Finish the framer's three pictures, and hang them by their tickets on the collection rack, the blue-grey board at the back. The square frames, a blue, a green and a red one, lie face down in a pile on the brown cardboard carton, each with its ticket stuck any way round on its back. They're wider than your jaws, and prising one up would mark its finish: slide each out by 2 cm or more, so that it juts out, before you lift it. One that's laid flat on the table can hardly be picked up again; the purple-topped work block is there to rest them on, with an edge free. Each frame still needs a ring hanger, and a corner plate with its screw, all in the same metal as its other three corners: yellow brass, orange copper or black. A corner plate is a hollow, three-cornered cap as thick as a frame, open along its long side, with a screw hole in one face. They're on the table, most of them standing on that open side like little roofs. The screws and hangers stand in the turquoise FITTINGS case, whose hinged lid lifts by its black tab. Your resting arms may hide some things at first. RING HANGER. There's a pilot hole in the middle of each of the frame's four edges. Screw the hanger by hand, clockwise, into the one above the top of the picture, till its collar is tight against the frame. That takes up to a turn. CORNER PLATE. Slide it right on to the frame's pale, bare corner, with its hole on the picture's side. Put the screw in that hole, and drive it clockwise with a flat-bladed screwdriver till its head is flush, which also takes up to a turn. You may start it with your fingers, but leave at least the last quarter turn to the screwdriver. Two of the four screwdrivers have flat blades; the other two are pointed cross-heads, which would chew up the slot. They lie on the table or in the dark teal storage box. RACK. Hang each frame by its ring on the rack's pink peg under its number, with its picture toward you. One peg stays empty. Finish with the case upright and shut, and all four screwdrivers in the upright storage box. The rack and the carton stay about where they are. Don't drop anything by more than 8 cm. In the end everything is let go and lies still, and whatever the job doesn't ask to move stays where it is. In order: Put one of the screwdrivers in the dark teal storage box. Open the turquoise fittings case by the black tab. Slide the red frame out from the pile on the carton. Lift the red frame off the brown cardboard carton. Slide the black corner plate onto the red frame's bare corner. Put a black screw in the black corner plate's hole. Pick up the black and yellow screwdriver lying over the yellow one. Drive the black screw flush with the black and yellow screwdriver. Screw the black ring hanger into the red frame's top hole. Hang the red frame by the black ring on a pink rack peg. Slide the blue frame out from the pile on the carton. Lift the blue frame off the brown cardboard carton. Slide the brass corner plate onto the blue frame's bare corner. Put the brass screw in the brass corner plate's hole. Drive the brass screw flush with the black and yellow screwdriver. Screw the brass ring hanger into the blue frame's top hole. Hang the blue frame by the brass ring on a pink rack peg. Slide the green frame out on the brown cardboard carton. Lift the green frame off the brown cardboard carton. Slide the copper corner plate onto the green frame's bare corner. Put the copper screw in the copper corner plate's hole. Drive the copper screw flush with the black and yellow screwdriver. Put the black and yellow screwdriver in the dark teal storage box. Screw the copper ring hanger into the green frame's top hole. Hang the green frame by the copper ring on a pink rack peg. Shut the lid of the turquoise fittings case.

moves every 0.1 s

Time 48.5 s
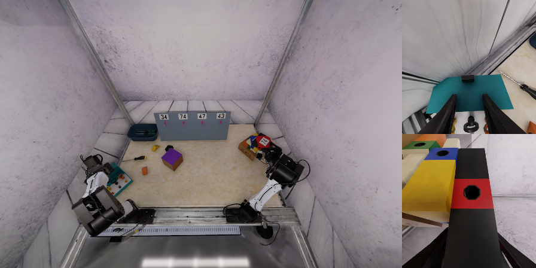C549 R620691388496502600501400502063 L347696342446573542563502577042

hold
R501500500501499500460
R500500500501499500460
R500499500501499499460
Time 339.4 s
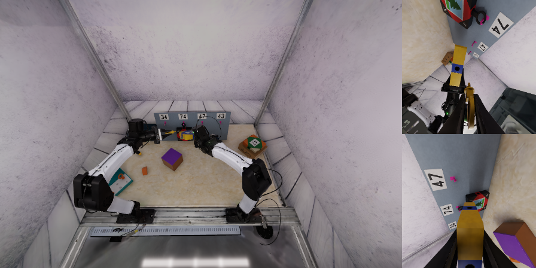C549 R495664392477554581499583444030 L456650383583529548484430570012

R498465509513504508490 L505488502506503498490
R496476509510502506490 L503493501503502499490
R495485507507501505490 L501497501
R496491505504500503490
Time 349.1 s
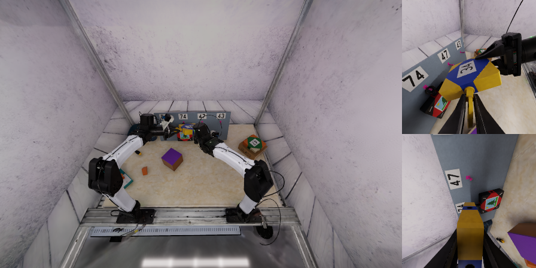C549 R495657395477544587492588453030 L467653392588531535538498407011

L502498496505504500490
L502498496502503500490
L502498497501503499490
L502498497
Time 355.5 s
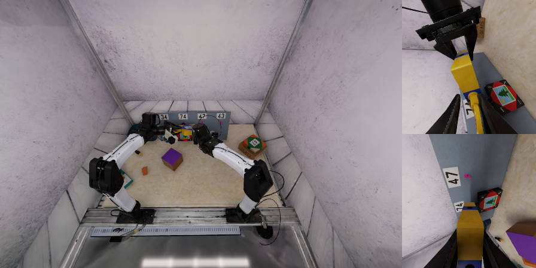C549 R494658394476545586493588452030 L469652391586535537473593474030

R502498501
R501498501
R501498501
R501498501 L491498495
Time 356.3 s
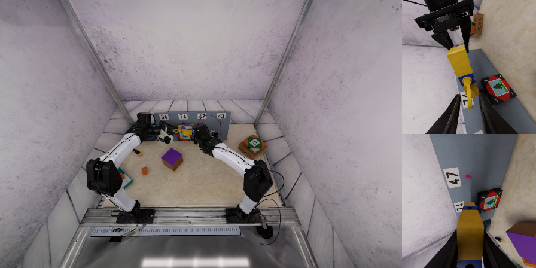C549 R494657394476545586494588452030 L461652391584537539472592472035

R502506495503495483490 L483486480499502498526
R501512489504490469490 L488492486497501497515
R498518482504485459490 L491498491496500497500
R495522476504481452490 L493501493494500497500
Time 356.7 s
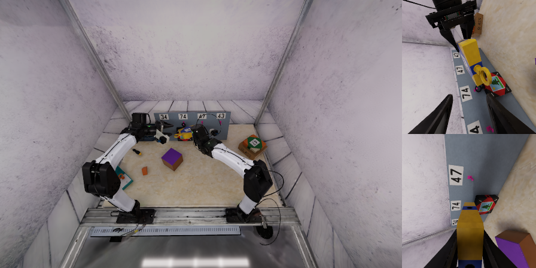C549 R493658392480546586521588458030 L456651390584537539473592470056

R496524473503479448490 L494504494492499497500
R498525473503479446490 L493505494489499496500
R501526473503479445490 L493505495487498495500
R502525473504478445490 L494503496485498494500
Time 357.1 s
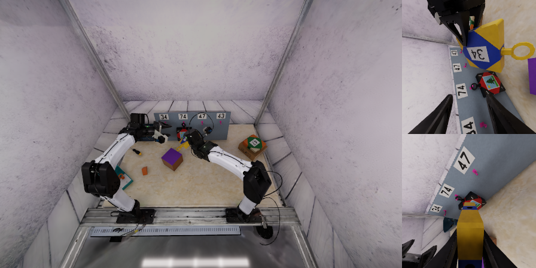C549 R489662385484551585567569472030 L453653390583539539475589462056

R503526473503477445490 L495500496484497494500
R503525473503477445490 L499495494484498493500
R503523473503476445490 L502492492483498492500
R503523473503475446490 L507490489482499491500
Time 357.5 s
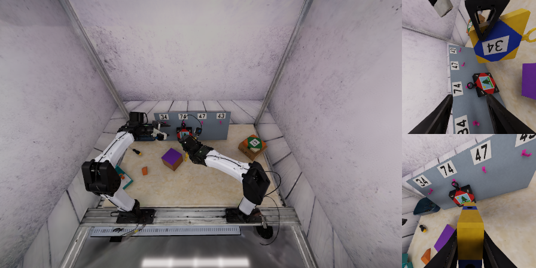C549 R486666377488553584596529496030 L452652391583541538480585451056

R503526473503475445490 L510489487481499491500
R504527472502475445490 L515489484480500491500
R504527472502475445490 L518488483479500490500
R504529472502474445490 L524489479477502490500
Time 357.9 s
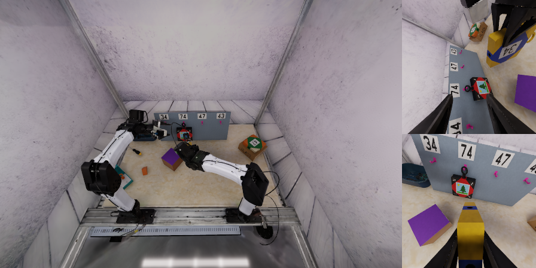C549 R483670369490554583596483522030 L454648388585541534487578438056

R505533472502474445490 L527490477476502490500
R506536471502474444490 L529492475475502490500
R507537471502474444490 L531494474473502490500
R508536470502473444490 L532495472472502491500
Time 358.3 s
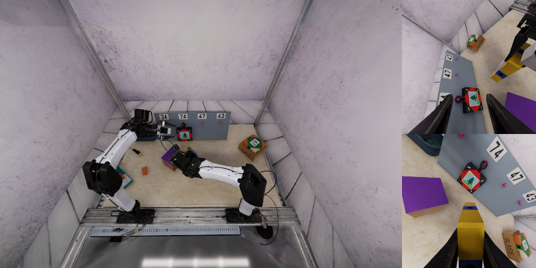C549 R481677361492555583568442545030 L463647383588541524491564423056

R509535470502473444490 L533495471471502492500
R511535470503473444490 L534499469470502493500
R512535471503473444490 L535503468469502494500
R514536470504473444490 L534509466467502496500
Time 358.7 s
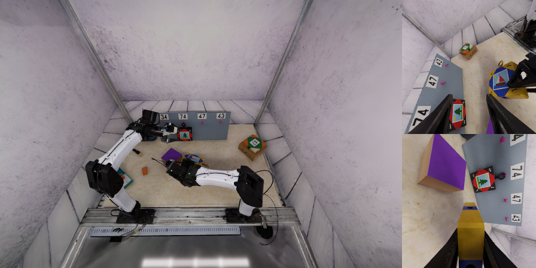C549 R479684351493556583521420556030 L473647375590542512492543410056

R515534471504472444490 L534515464466502497500
R517533471505472443490 L532523462464501500500
R518531471506472443490 L531530461463501502500
R519530472508473444490 L528533460464500504500
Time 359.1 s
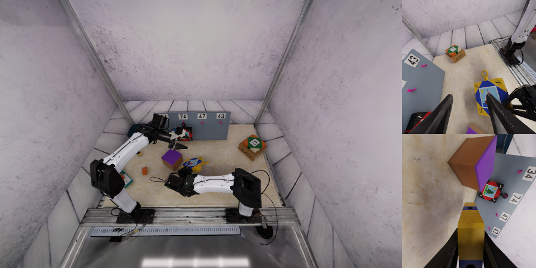C549 R479691342493555583468420550030 L484653364590544497490514401056

R521529472508473444490 L525537459465500506500
R521525476509476448490 L520539461468500507500
R521522479509479453490 L517537464472500508500
R521518484508484462490 L512530471479500506500
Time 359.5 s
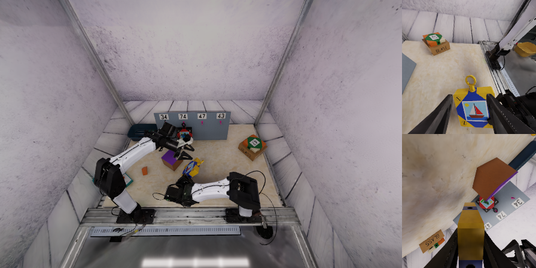C549 R479696334492553585429437532030 L490665352586548482489483402056

R522516488507489469490 L508524477485500505500
R522512494506494477490 L504514486491500503500
R522510498505497482490 L503507493495500501500
R522510500504499485490 L502503496
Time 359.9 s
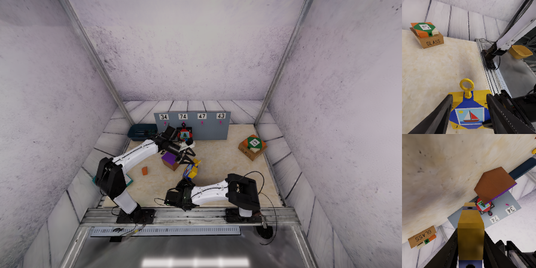C549 R479697332491552585420445525030 L491669349584549478490474404056

R521509500504500486490 L502503496
R521509500504500487490 L502503496
R521509500504500488490 L502503496
R518508500503500489490 L501503496
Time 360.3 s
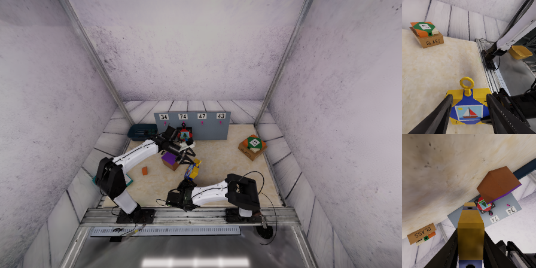C549 R482699332494551586416450523030 L491669349584549478490474404056

R512504500502500492490 L501502496
R505500500501500496490 L500501498
hold
hold
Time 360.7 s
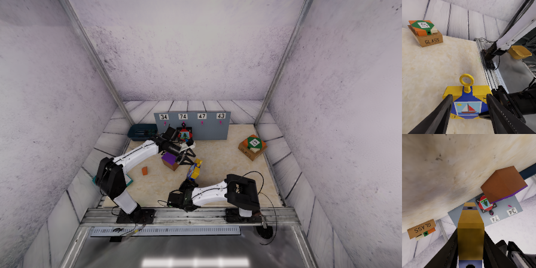C549 R484699332496549587414454523030 L491670348584549477490473404056

hold
hold
hold
L508503500500499499500
L515507500
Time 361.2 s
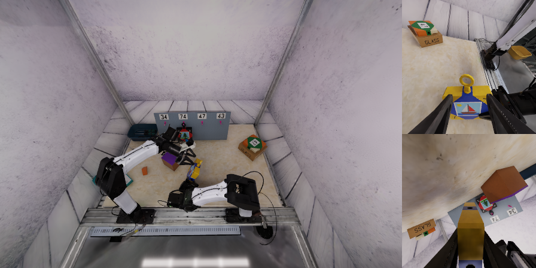C549 R484699332497549587414454523030 L492671348584549477490472404056

L514506500
L515505503501498499500
L513505506501497499500
L513507507501496499500
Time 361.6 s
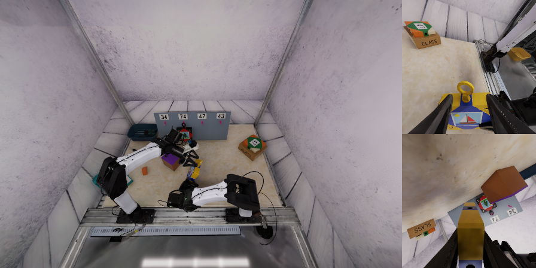C549 R484699332497549587414454523030 L497672347585547476489471405056

L512507506501497500500
L510507506501497501500
L508506506502497501500
L507507504
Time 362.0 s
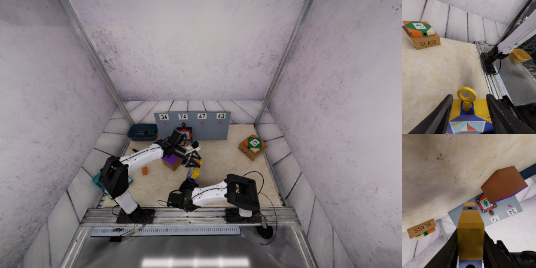C549 R484699332497549587414454523030 L500674346586546476489471405056

L507508503501498502500
L507507503
L505505505
L503503506502498501500
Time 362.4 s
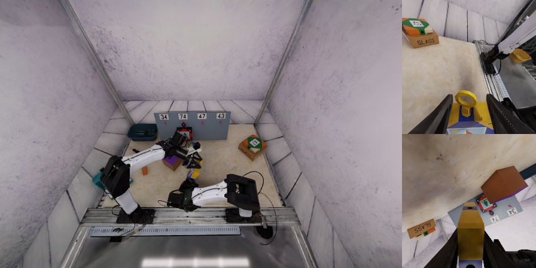C549 R484699332497549587414454523030 L501676345585546475489469405056

L502502506502498501500
L501502506502498501500
L501502505502498501500
L501501505502498501500
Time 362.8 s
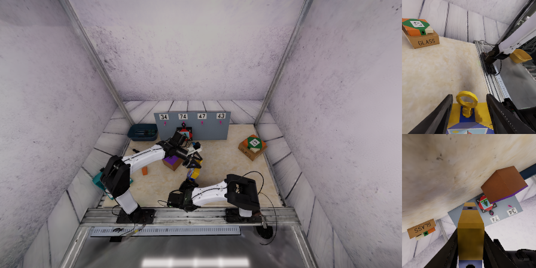C549 R484699332497549587414454523030 L502676346585546476490470405056

L500501505502498501500
L500501503
L500501502
hold
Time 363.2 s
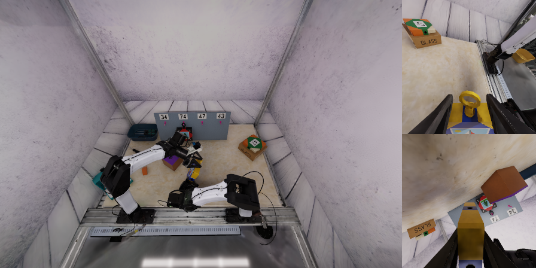C549 R484699332497549587414454523030 L502676347585547478491471405056

hold
hold
hold
L500500499500500500460
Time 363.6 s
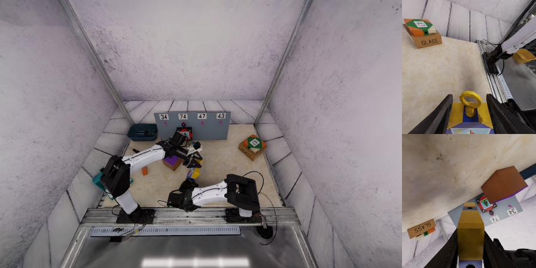C549 R484699332497549587414454523030 L502676347585547478491471405047

L500500499500500500460
L500500499500500500462
L500500500500500500469
L500500500500500500469
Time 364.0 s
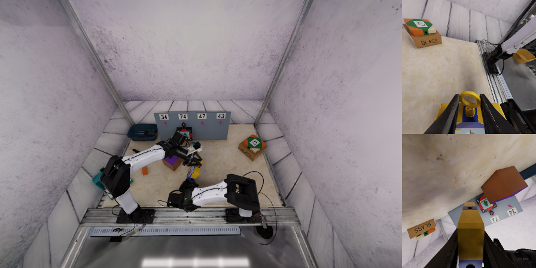C549 R484699332497550587414454523030 L502676347585547478491471405033

L500500500500500500469
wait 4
R499500500500500500521
R499500500500500500521
R499500500500500500519
L500497499
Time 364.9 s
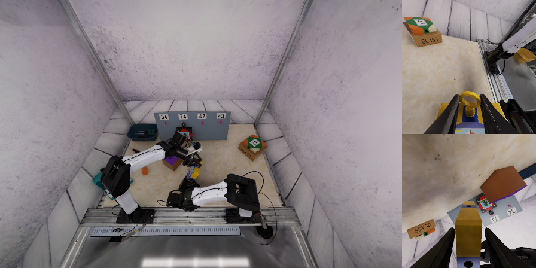C549 R484699332496549587414454523049 L501677347585548479492471405033

R501502500 L501496499
R501502500 L501496499
R504497491500501499515 L501496499
R507492482500502499515 L501496499
R507487474500502499508 L501496500
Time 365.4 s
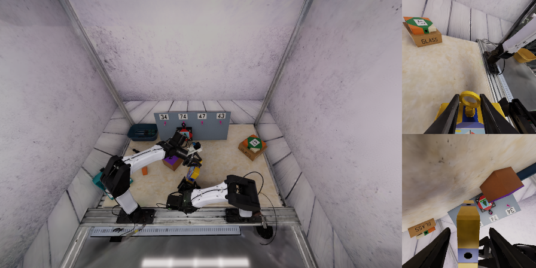C549 R483697328496549587414454522064 L501677347585548478492471405033

R509484471 L500497500
R509487477 L500497500
R508491482500502498500 L500497500
R508497491500502498500 L500497500
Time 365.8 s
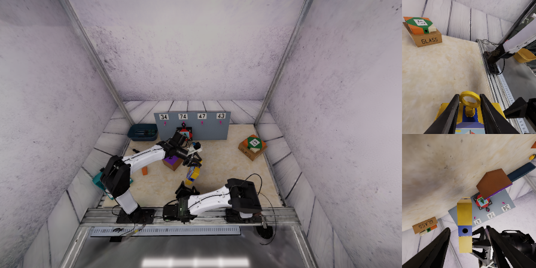C549 R482692320494550587415452522064 L501677347585548478492471405033

R508501497500502497500 L500497500
R507502500500502497500 L500497500
R505502501 L500497500
R504502501 L500498500
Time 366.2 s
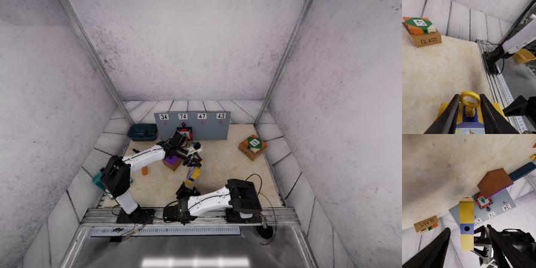C549 R484692319495550587415453522064 L502677347585548478492471405033

R504503501 L500498500
R503503501 L500498500
R502502501 L500498501
hold
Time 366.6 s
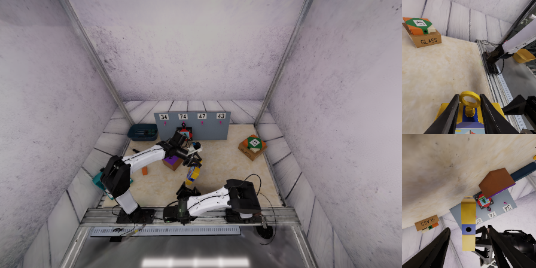C549 R484692320497550587414454523064 L502677347585547478492471405033

hold
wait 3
L495491511508493499490
L491481524516487497490
L483461546526476493490
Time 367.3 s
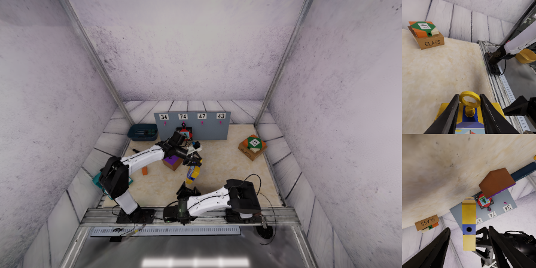C549 R484692320497550587414454523064 L501674349587548484495476403033

L476443565533466489490
L469431580534459486490
L466427587533455483490
L459433588529454482490
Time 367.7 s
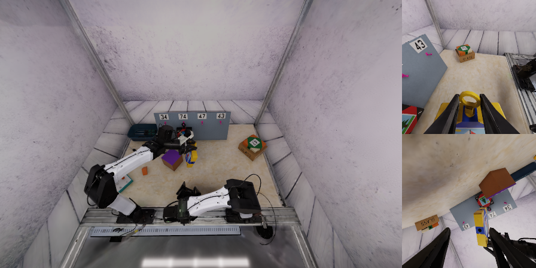C549 R484692320497550587414454523064 L492657369590535527528503404033

L451439586526452481490
L440453583522451481490
L431461579521449481490
L424481571516449482490
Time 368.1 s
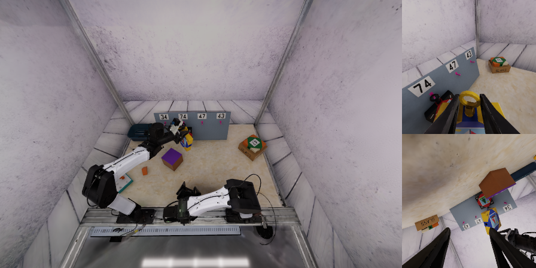C549 R484692320497550587414454523064 L476648392572517567566511426033

L420499565512449484490
L418523553507450486490
L416538543503451488490
L416545527501452490490
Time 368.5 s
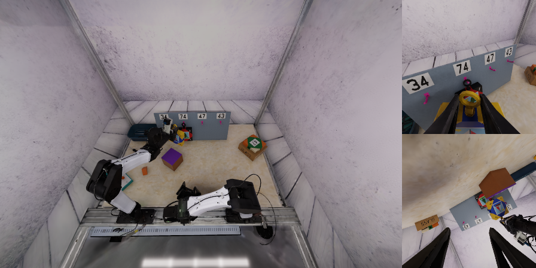C549 R484692320497550587414454523064 L456661406539514591592505460033

L416545516500454491490
L428537508501461493490
L440530504501468495490
L457512513504476496490
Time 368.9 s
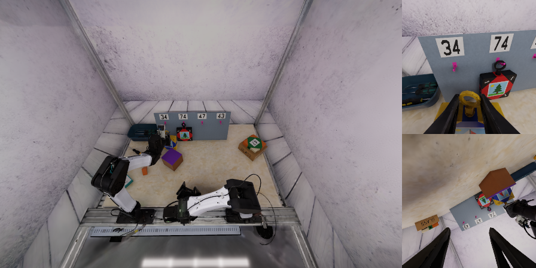C549 R484692320497550587414454523064 L438678408509522597599501490033

L470499521506483497490
L479490519508487498490
L484483514509490498490
L486481506509492498490
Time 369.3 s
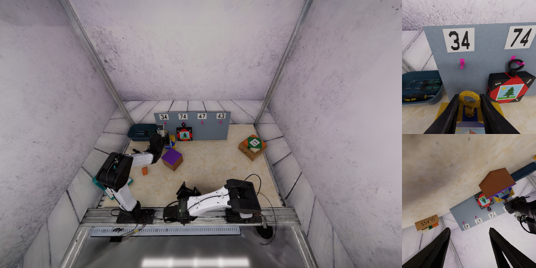C549 R484692320497550587414454523064 L435681412503523597600501496033

L487482505508492498490
L487483504508492498490
L487483504508492498490
L488485504507493498490
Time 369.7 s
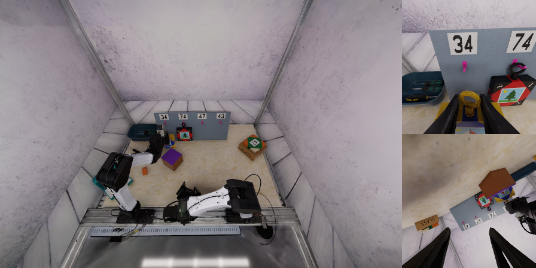C549 R484692320497550587414454523064 L434679412500520598600500500033

L491488503506495499490
L495492502504497499490
L499497501
hold
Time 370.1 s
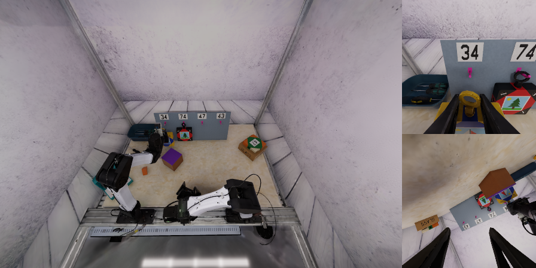C549 R484692320497550587414454523064 L432676413496515599600499504033

L502503500
L502503500
L502502499
L502502500
L502502500
L502502500
L502501500
L502501499
L501501500
L501503508497501500490
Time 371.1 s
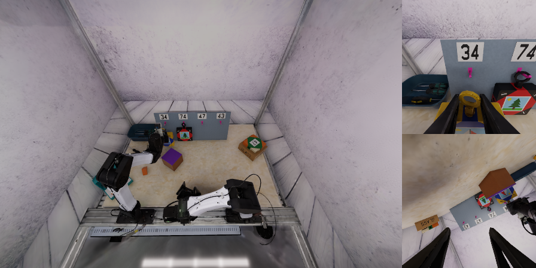C549 R484692320497550587414454523064 L432676413496515599600499504033

L500504515496501500490
L500504514496501500490
L498507513495501501490
L497509511494500501490
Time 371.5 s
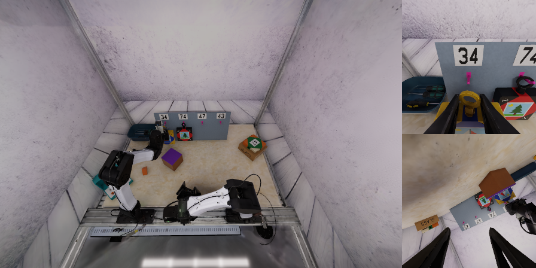C549 R484692320497550587414454523064 L432675418497517599600499503033

L498509513494500501490
L498509509495500501490
L497507507496500500490
L497506506497500500490
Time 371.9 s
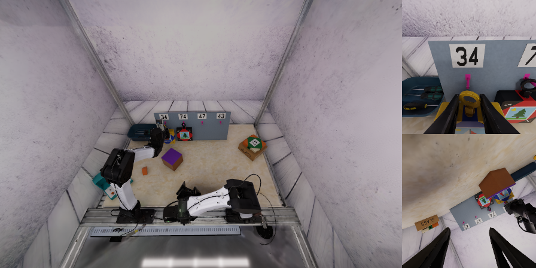C549 R484692320497550587414454523064 L433676421498520598600499503033

L497503508
L497501509
L497501508
L497502505
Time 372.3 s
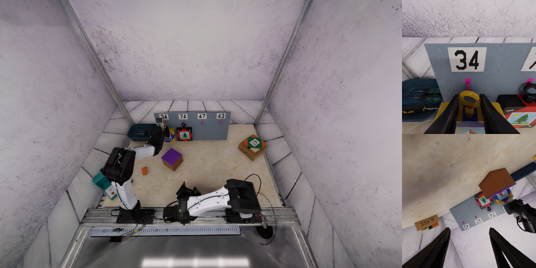C549 R484692320497550587414454523064 L433675424498520598600499502033

L497504502
L497505500
L497505500
L497504500
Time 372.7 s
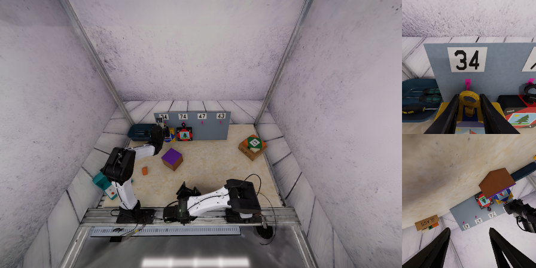C549 R484692320497550587414454523064 L432676424498521598600499502033

L497504500
L498503500
hold
hold
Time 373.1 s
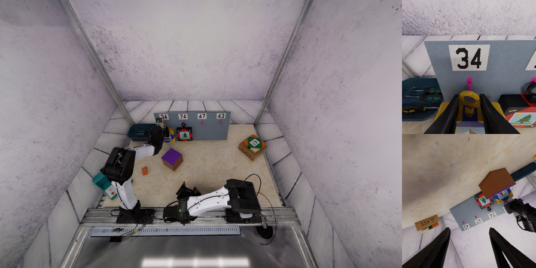C549 R484692320497550587414454523064 L432677424497521598600499503033

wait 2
L500500502
L500500504
L500500506
L500499507
L500498507
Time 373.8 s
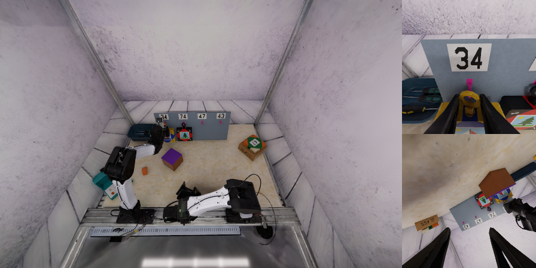C549 R484692320497550587414454523064 L432677426497522598600499503033

L500498507501499500490
L500498505
L500498503
L500498501
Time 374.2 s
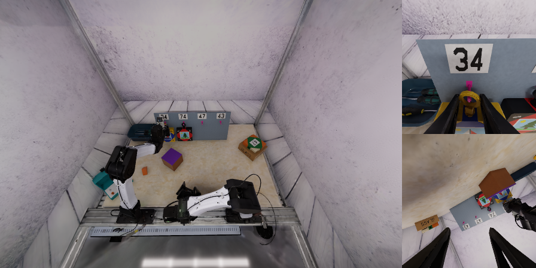C549 R484692320497550587414454523064 L432678427497522598600499503033

L500496501
L500497501
L500497501
L500497501
L500498501
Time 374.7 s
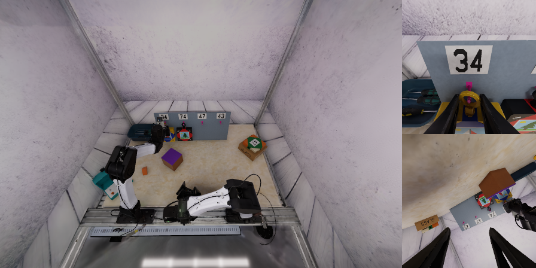C549 R484692320497550587414454523064 L432677428497521598600499503033

hold
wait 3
L500500503
L499500506
L499499506
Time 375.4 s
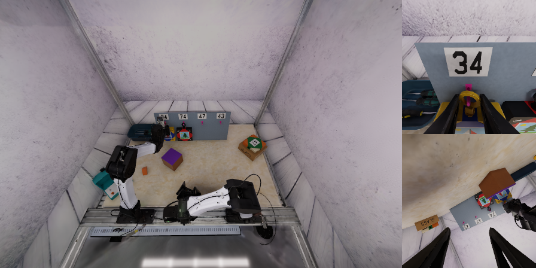C549 R484692320497550587414454523064 L432677429497521598600499503033

L499501505
L498503504501500500490
L499507503
L499509501500501500490
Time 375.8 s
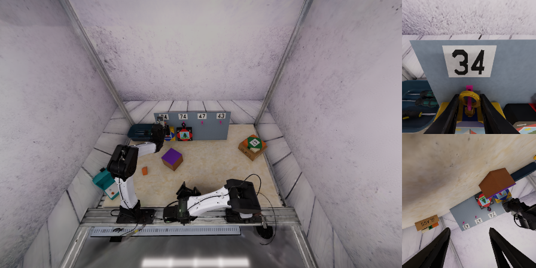C549 R484692320497550587414454523064 L432679430497522598600499503033

L500506500
hold
hold
hold
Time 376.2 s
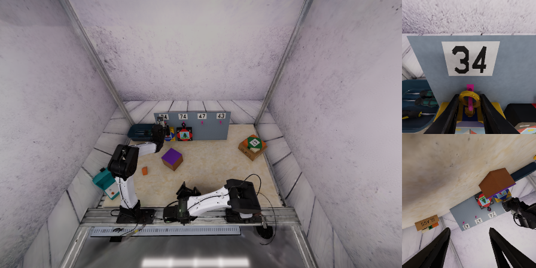C549 R484693320497550587414454523064 L431679430497521598600499504033

hold
L500502499
L500504498
L500504499
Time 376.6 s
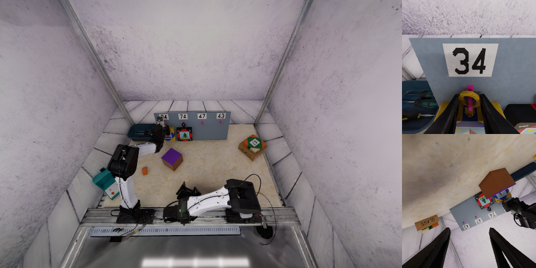C549 R484693320497550587414454523064 L431679430497520598600499503033

L500503499
hold
hold
hold
L500500500499499500523
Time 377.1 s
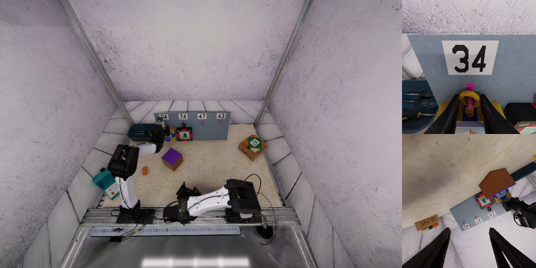C549 R484693320497550587414454523064 L431679430497520598600499503033

L500500500499499500523
L500500500499500500521
L500502500
L500503499
